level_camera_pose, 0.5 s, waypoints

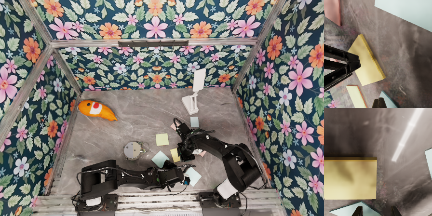R 102 940 317, -25 96 -11, 30 -3 -95, 30. L 55 942 278, 34 71 62, -31 70 -64, 0. Camera 988, 0 82 57, 100 0 0
R526735329475596489530497405030 L514735319534571562469570436000

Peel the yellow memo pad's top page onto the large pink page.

R525742331475597491529499404030 L513736319533571561468570436000
